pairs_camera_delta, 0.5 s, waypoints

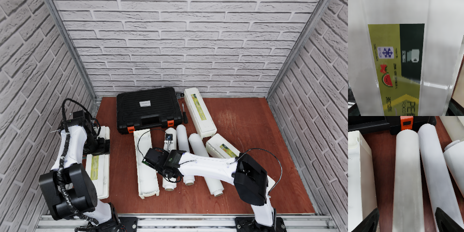R -22 187 851, 0 -5 100, 100 1 0, 80. L -343 173 820, -3 56 83, 98 -15 14, 87. Camera 885, 1 -62 -78

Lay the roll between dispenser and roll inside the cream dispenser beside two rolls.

R: position x=+1 y=-23 z=+6 rotation rx=-0.9 ry=-0.2 rz=+0.1 grip=-1 | L: position x=+1 y=-2 z=-5 rotation rx=+0.7 ry=+0.2 rz=+0.2 grip=-12
